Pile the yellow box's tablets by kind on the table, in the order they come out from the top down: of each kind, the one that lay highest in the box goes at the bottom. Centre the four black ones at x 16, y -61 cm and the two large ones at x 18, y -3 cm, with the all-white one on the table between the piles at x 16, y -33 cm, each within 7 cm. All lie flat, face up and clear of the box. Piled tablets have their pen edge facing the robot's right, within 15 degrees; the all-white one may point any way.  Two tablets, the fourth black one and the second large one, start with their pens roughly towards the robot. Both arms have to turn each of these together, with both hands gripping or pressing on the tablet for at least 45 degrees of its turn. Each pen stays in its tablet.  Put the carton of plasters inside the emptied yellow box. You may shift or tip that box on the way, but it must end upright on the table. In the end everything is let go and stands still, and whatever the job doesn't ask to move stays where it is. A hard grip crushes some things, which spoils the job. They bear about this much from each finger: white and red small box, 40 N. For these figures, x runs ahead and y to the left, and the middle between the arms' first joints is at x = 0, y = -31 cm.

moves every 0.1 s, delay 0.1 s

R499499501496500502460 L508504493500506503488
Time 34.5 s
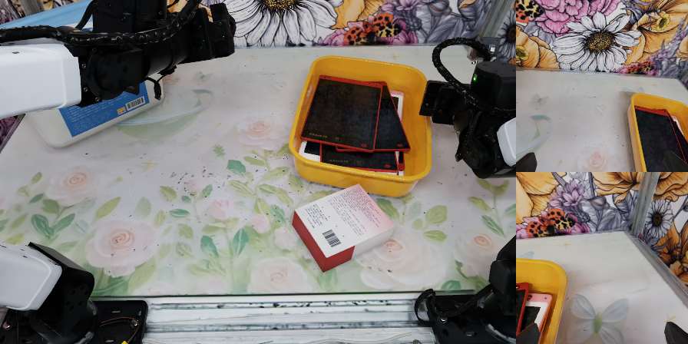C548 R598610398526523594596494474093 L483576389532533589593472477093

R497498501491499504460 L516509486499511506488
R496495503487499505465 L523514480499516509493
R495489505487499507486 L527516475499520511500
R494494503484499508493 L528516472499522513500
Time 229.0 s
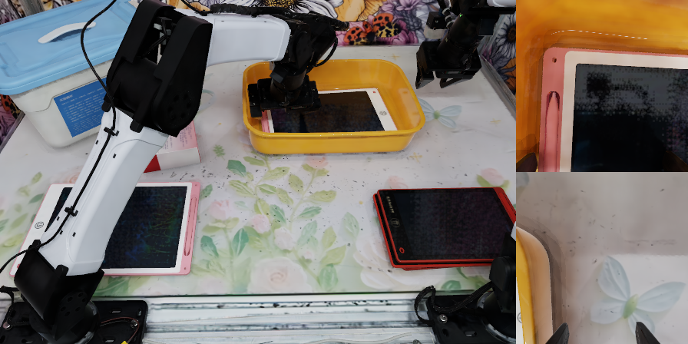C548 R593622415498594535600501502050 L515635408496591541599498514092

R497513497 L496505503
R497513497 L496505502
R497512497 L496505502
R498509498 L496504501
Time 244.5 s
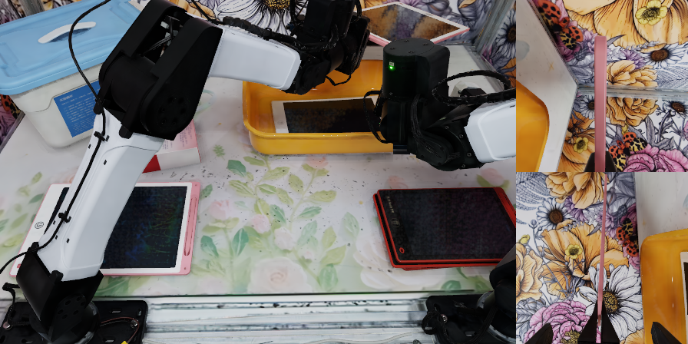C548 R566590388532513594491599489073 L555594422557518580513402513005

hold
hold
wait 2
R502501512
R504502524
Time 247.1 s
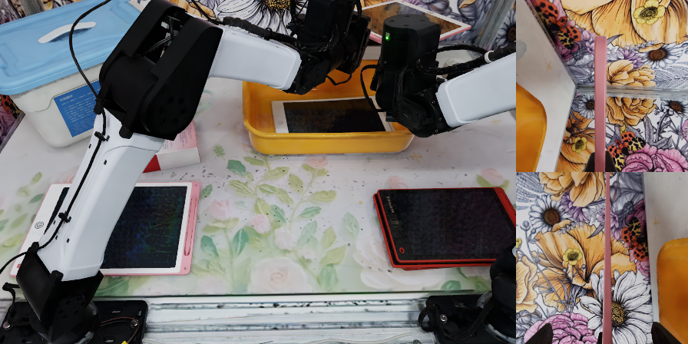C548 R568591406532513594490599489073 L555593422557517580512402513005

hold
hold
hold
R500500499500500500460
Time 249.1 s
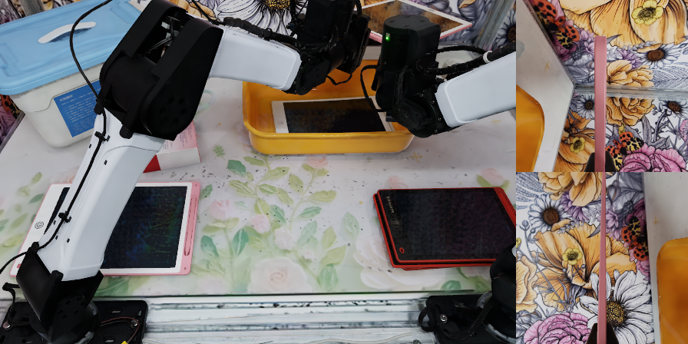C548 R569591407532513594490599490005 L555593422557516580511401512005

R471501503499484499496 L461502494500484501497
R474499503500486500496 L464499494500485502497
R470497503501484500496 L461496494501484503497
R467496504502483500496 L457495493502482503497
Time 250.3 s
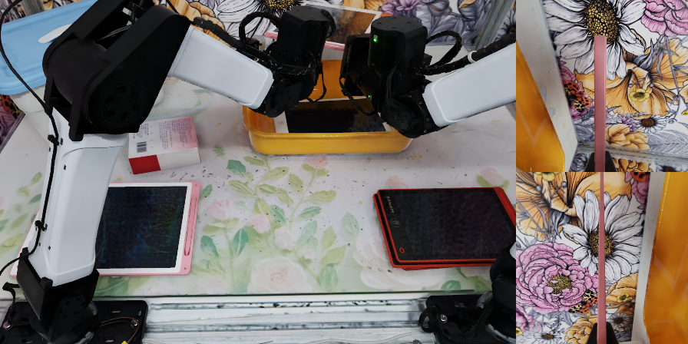C548 R542593410484516597496599484005 L523595417514517597504402517005

R454494505502480500496 L449493489502479503497
R458495505502482500496 L453494489501481503497
R456496504501481500496 L451495488501480503497
R456497503501481500496 L453495487500481503497
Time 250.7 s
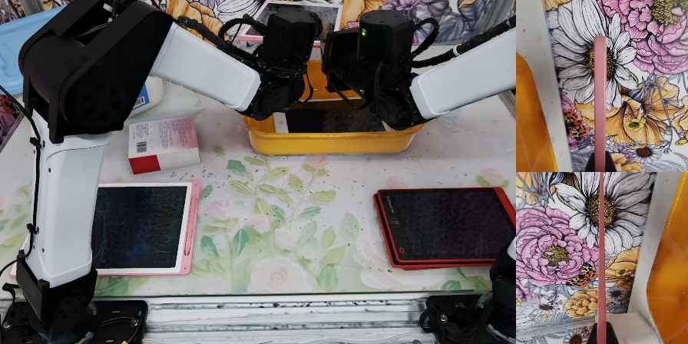C548 R531592411468515594499599484005 L512594416497516599501401516005

R457498502501482501496 L454496487500481503497
R468499501500486501496 L465497489500486504497
R472501500500488501496 L470498489499488504497
R473501499499489501496 L472499489499488504497
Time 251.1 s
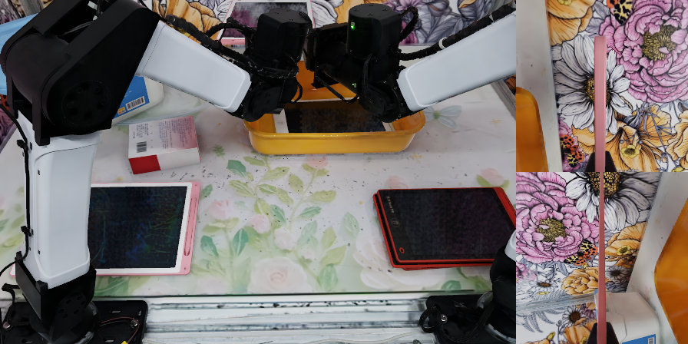C548 R523591413456514589501599485005 L503593414484515598498401515005

R473502500499490501496 L472499489499489504497
R475502499499491501496 L474500489498490503497
R477502498499492501496 L476500489498491504497
R479503498498492501496 L478500490498491504497
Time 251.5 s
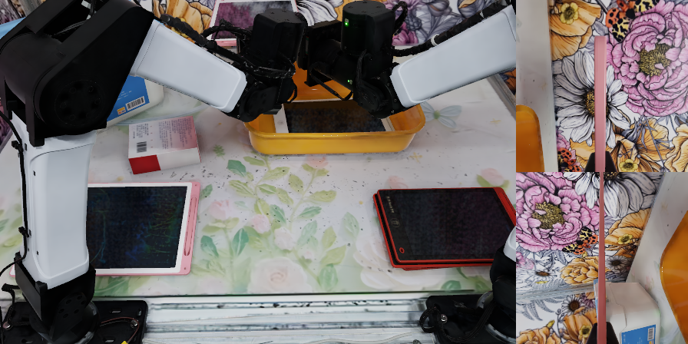C548 R518591413449513585502599486005 L498593413477515596497401514005

R480502499499493501496 L478500490498492503497
R480503499499493501496 L479500490498492503497
R480503498498493501496 L479501490498492503497
R483503498498494501496 L483500491498493504497
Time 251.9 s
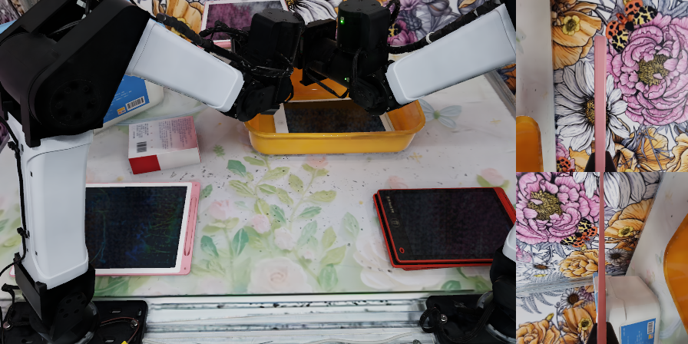C548 R515591413445513582503599486005 L494593413472515595497401514005

R486502498499496501496 L485500491498495504497
R488503497498497501496 L487500492498496504497
R489503497498497501496 L488500492498496504497
R489503497498497501496 L488500492498496504497
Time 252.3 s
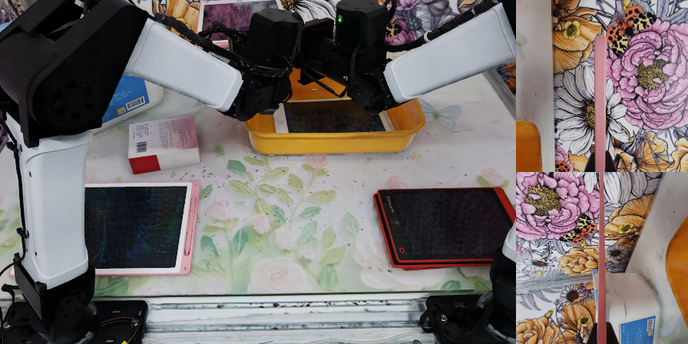C548 R514591413444513582503599486005 L494593413471515595496401514005

R489503497498497501496 L488500492498496504497
R491504498 L490500493498497504497
R495504499 L494502495498498503497
R499505500 L498502497498499503497
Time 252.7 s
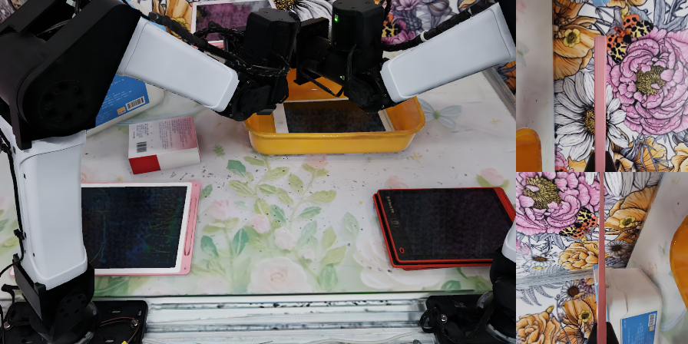C548 R511590413441513580502599486005 L491592411467515593497401514005

R501505501 L500502499
R502504501 L501502499
R502503501
R502502501
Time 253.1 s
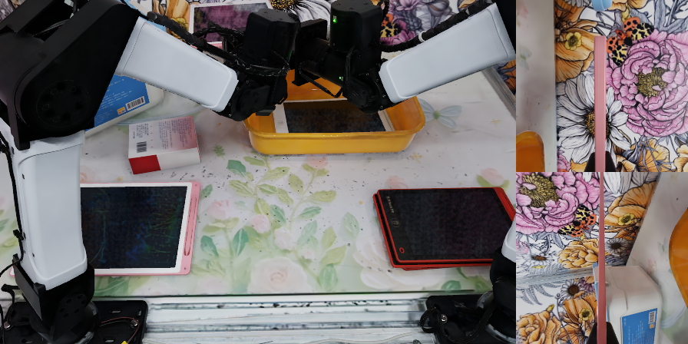C548 R511591412441513579502599485005 L490593411467515593498401515005

R502502501
R502502501
R502502501
R502502501
R502502501
R502502501
R502502501
R501502501
R501502501
R502501501
R501501501
R501501500
L501500500500501501540
L501500500500501501540
R501498501 L500499501501500497540
R500485501504501505496 L497498504503499493518
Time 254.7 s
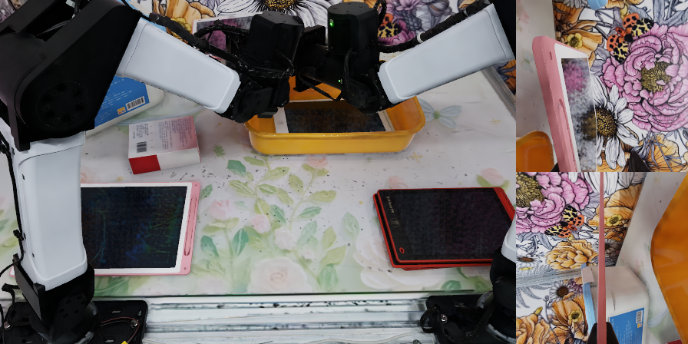C548 R511596412441521578508598480005 L492593410467516593506402519049

R500483502505501506496 L497498504503499492511
R500480502506501507496 L497498504503499493500
R500479502506501507496 L499498503503500494500
R498480501506500507496 L499499503502500496500
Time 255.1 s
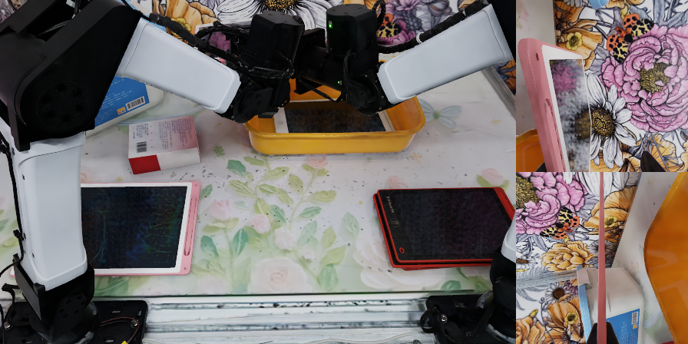C548 R512597412443521579508598480005 L492593410467515593501401516059

R498481500505500506496 L498500502
R498483500505499506496 L498502499
R498484500504499505496 L499503496
R498486500504499504496 L501501481
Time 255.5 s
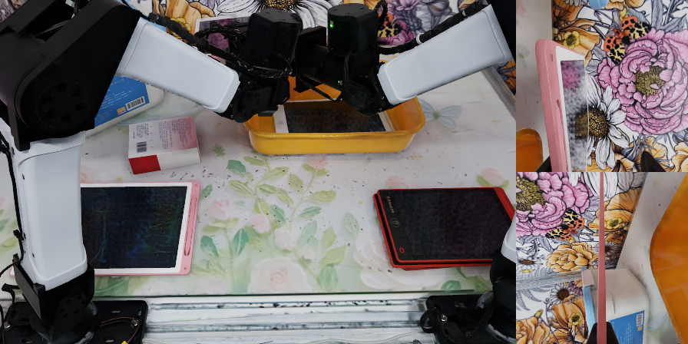C548 R512595413443518580505598482005 L491592410467514593498401514059

R498489499502499503496 L503500467
R498492499 L499501456495502504500
R499496499 L497504451493503507500
R499496499 L486509456487504512500
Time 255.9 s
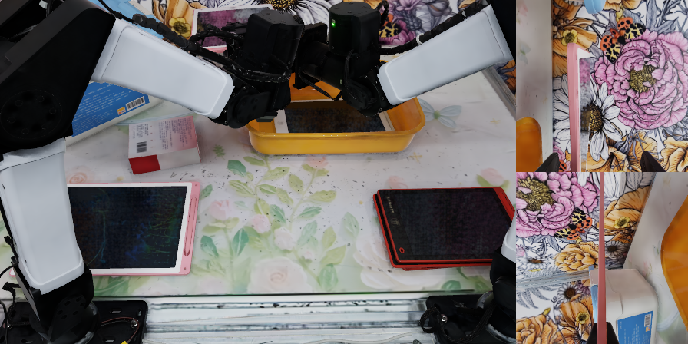C548 R511593413442515580503599484005 L492587400470514594496401513059

R499496499 L477513461482506517500
R500496499 L472517465478508521500
R500497499 L472521466476511523500
R500496499 L473526466474513525500
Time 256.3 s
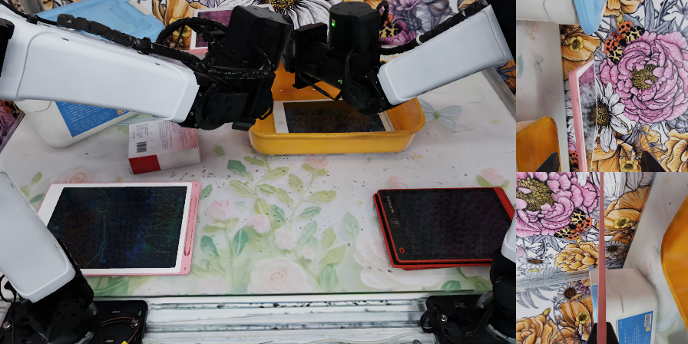C548 R511593413442515580503599484005 L485584389474522594505403524060

R500497499 L472529467472514527500
R504497496501498500496 L470530467471514528500
R507497493501496500496 L470529466470515529500
R517499483500491499496 L470530465471515528500
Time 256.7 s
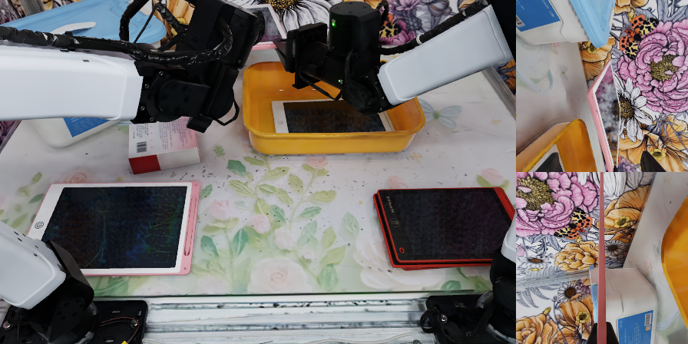C548 R511593412441515579503599483005 L476583381480535591522411539060

R528500476500486499496 L471531465471515528500
R527500480501488499496 L477530472476512524500
R525499477502486500496 L478529473476511523500
R522500472502483499496 L478526473477512523500
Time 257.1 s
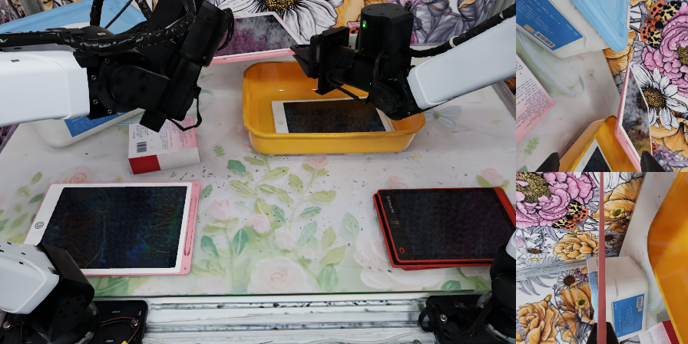C548 R521593406434516573504598482005 L469586373483548586540424551060

R519503470502482499496 L479521475479511521500
R523502469502481499496 L477515473479511520500
R523503467502479499496 L476514472478512520500
R518504469501481499496 L478513475480511518500
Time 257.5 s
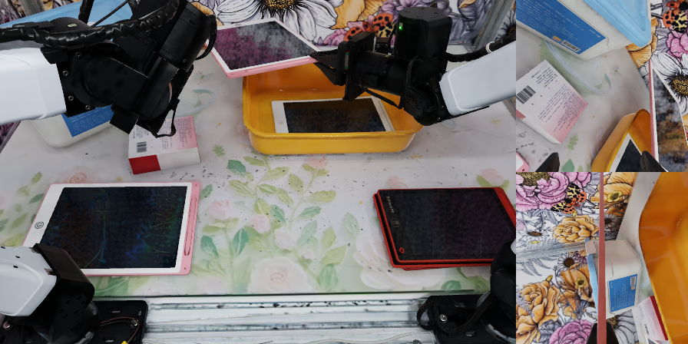C548 R530593398423515562505598482005 L463588367482558579554438558060

R507505471501479499496 L472517472479513519500
R498509471500476499496 L467520470478515520500
R495512476499480498496 L474519476481513517500
R491514480498481498496 L472525477481515515500
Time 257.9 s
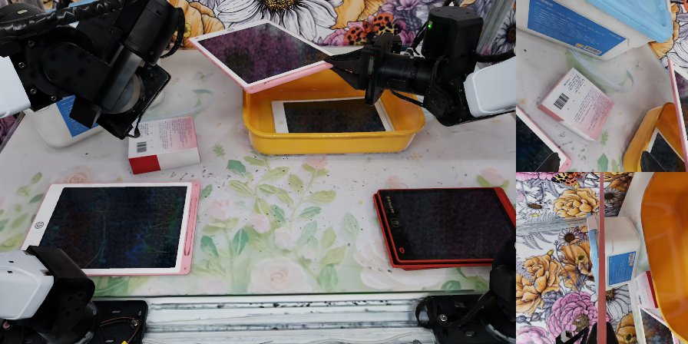C548 R532591392413512548507599487005 L454587361482566573563451560060

R487516485497482498496 L470533479480516515500
R489516489496486498496 L473532481482514513500
R487517493496486498496 L475532481483517512500
R485517493496486498496 L476533482482519510500
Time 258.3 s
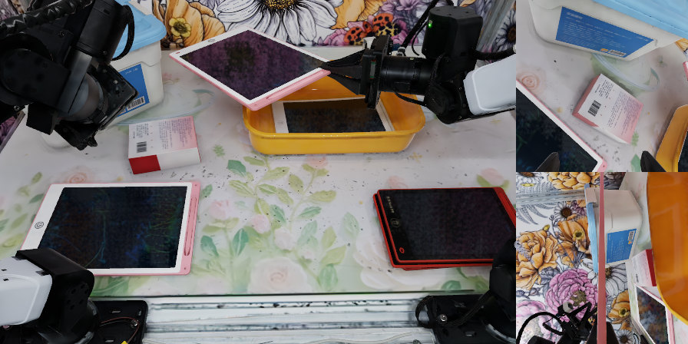C548 R529591388408512537508599489005 L445591357482571568571462559060

R482518492496484498496 L469536482481520510500
R481518490495483497496 L472533482482522509500
R480519488495483497496 L477533483482524508500
R480519487495483497496 L480533484483525507500
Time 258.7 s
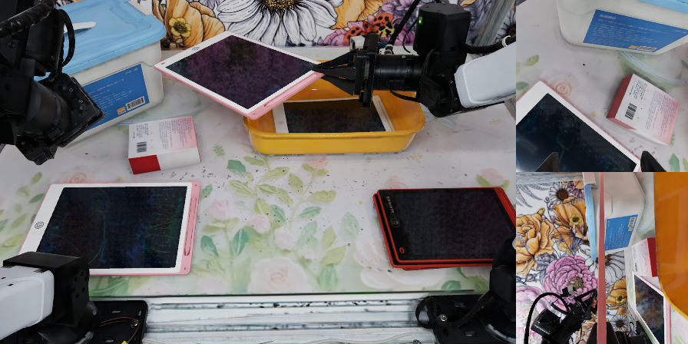C548 R525591386404512525510599492005 L430598352481578560577474558060

R481521487494483498496 L481533484483526506500
R481522486494483498496 L481532484483526505500
R481521485494482498496 L481532485483526504500
R481520485494482497496 L480532485483526503500
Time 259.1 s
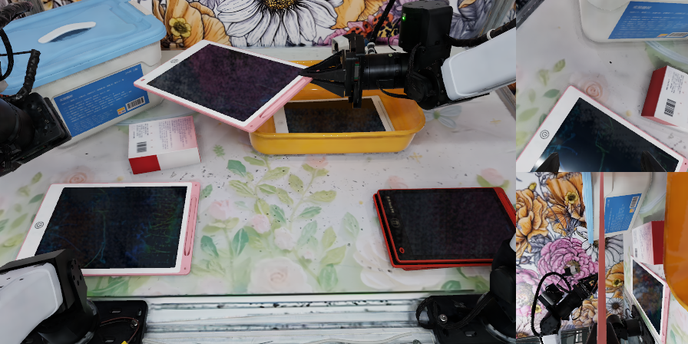C548 R520593384401512512512599494005 L418603348482583553585485551060

R480520484494481497496 L479534485483527502500
R480521482493481497496 L478533484484527502500
R486523484492485498496 L489525489488523501500
R485524482491485497496 L489522490489523501500
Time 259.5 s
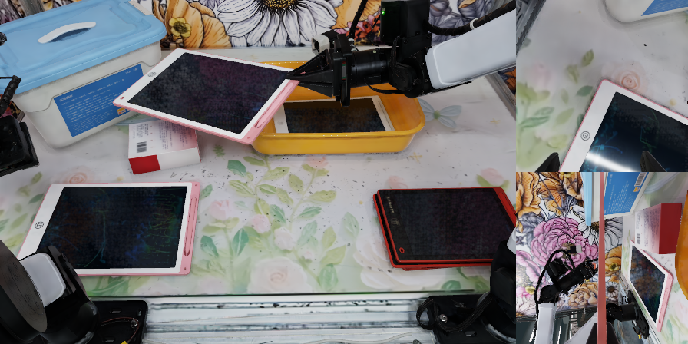C548 R514593381401513498513599498005 L407611343487590541591495541060

R483524482491484497496 L484521490489522501500
R483521484491485497496 L481520490490519500500
R477522480491484496496 L477520491490519501500
R473525478490483495496 L475520493491520502500
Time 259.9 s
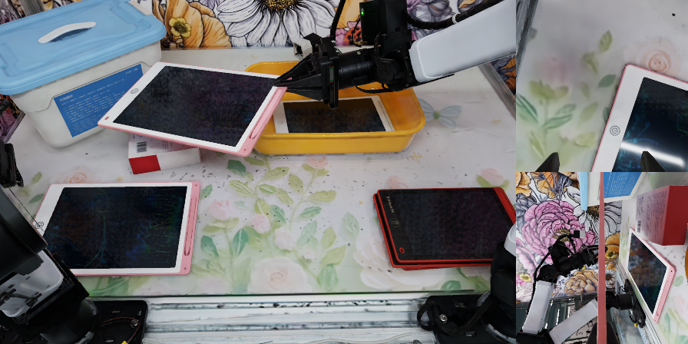C548 R508594379402514487515599500005 L400616340490594533596500528060

R471525478490483494496 L475520493492519502500
R468527475489482493496 L482524495493517502500
R468529473488481492496 L490526496494515501500
R473528474488483493496 L496524498495512500500
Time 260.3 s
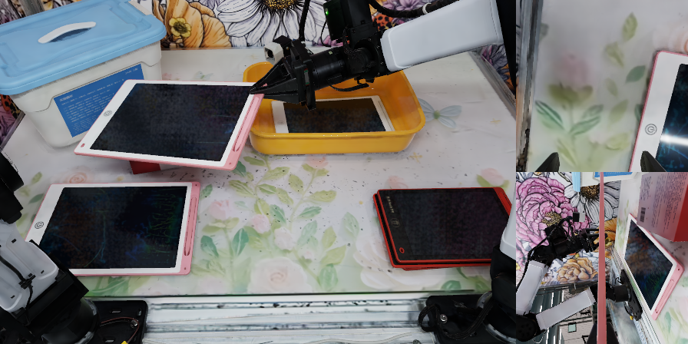C548 R496596375405519474518598504005 L391621338491595528599505516060

R472529472487483492496 L503530496496508498500
R472530470487482491496 L509535495497506497500
R478526474487485492496 L511533495497504496500
R477528472487485492496 L511532496497503496500
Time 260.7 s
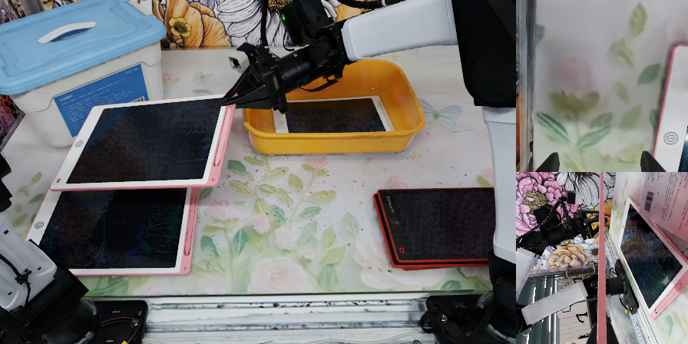C548 R484599371411523461522597509005 L391628338491596527599507511060

R477530470486485490496 L510531498498503497500
R482528476486487491496 L510527498498503496500
R483531477486490491496 L511522497497503496500
R488534477485493490496 L509516498498503496500
